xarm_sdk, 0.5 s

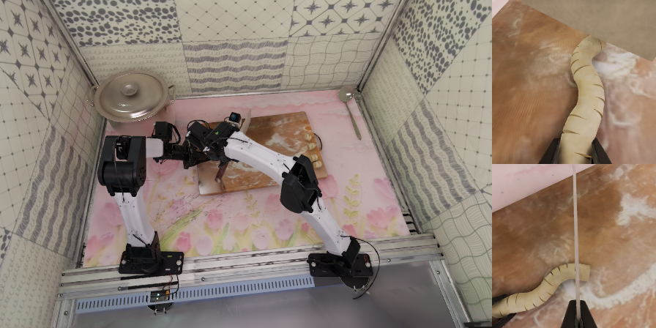R 364 50 135, 60 -24 -76, -34 -94 3, 3. L 389 155 34, 21 -85 -48, -97 -25 1, 25. Camera -185 20 944, 51 -1 -86, 1 -100 2
right.set_servo_cartesian([364.1, 50.4, 134.8, 178.0, -40.4, -18.7])
right.set_gripper_position(29)
left.set_servo_cartesian([388.7, 155.3, 34.2, 179.2, -61.3, -75.0])
left.set_gripper_position(238)

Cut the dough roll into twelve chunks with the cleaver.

right.set_servo_cartesian([363.1, 48.9, 123.9, 178.1, -40.3, -18.7])
right.set_gripper_position(0)
left.set_servo_cartesian([388.6, 155.3, 34.0, 179.0, -61.3, -74.8])
left.set_gripper_position(233)
